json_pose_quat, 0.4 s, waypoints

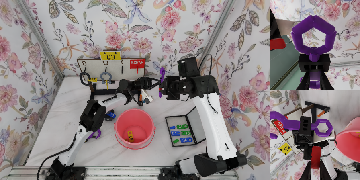R 304 -186 370, 53 43 -73, -80 -2 -59, 15. L 396 -188 323, -15 -91 40, 53 -41 -74, 20. Camera -130 -55 880, 64 0 -77, 0 -100 1
{"right": {"position": [0.304, -0.186, 0.370], "rotation": [0.360, -0.711, 0.599, -0.069], "gripper": 0.015}, "left": {"position": [0.396, -0.188, 0.323], "rotation": [0.191, 0.213, 0.507, -0.813], "gripper": 0.020}}

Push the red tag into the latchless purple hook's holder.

{"right": {"position": [0.319, -0.173, 0.376], "rotation": [0.412, -0.705, 0.574, -0.059], "gripper": 0.000}, "left": {"gripper": 0.000}}
